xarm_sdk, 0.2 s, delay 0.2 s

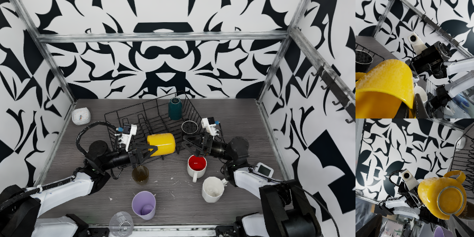R 269 -92 272, 24 96 11, 34 3 -94, 95. L 253 25 253, 28 -96 3, -77 -21 61, 7. Camera -121 -56 889, 63 -1 -78, -1 -100 0
right.set_servo_cartesian([268.9, -92.3, 272.0, -83.2, -18.6, -16.0])
right.set_gripper_position(840)
left.set_servo_cartesian([252.8, 25.2, 252.6, 87.5, -52.5, 18.3])
left.set_gripper_position(59)

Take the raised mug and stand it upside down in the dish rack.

right.set_servo_cartesian([260.9, -79.8, 258.3, -83.8, -12.7, -16.1])
right.set_gripper_position(850)
left.set_servo_cartesian([246.6, 27.1, 289.1, 74.5, -58.3, 27.6])
left.set_gripper_position(0)
